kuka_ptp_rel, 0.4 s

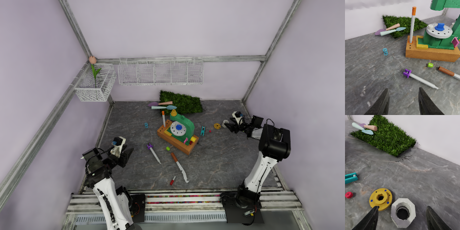R joints -21 119 62 18 -56 -37, 479 -354 68, 71 60 -36, 65 -76 4, 63. L joints 31 36 33 -44 56 41, 222 287 200, 78 -45 -42, -50 -87 1, 38. Camera -113 59 888, 63 -1 -78, -2 -100 0

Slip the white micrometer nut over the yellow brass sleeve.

R: PTP_REL {A1 0.94, A2 1.94, A3 0.22, A4 2.68, A5 0.83, A6 1.52}
R: GRIP(63.6)
L: PTP_REL {A1 0.00, A2 0.00, A3 0.00, A4 -0.15, A5 0.00, A6 0.00}
L: GRIP(39.3)
